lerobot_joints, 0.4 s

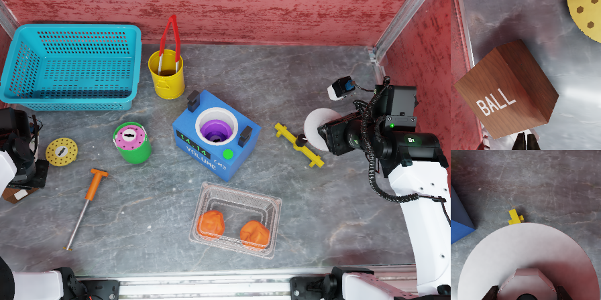R joints -3 77 69 -47 -15 -19, 345 -279 206, 56 22 -80, 37 -93 0, 36. L joints 15 87 55 -48 -21 18, 261 439 76, 5 40 -92, -1 -92 -40, 0. Camera 13 2 851, 39 -6 -92, -2 -100 6
{"right_j1.pos": -2.9, "right_j2.pos": 76.5, "right_j3.pos": 68.5, "right_j4.pos": -47.1, "right_j5.pos": -15.2, "right_j6.pos": -18.9, "right_grip.pos": 40, "left_j1.pos": 15.3, "left_j2.pos": 87.1, "left_j3.pos": 55.4, "left_j4.pos": -47.6, "left_j5.pos": -20.9, "left_j6.pos": 17.9, "left_grip.pos": 0}

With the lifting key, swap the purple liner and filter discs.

{"right_j1.pos": -2.9, "right_j2.pos": 76.5, "right_j3.pos": 68.5, "right_j4.pos": -47.1, "right_j5.pos": -15.2, "right_j6.pos": -18.9, "right_grip.pos": 29, "left_j1.pos": 12.8, "left_j2.pos": 83.8, "left_j3.pos": 59.6, "left_j4.pos": -54.6, "left_j5.pos": -22.4, "left_j6.pos": 14.6, "left_grip.pos": 0}
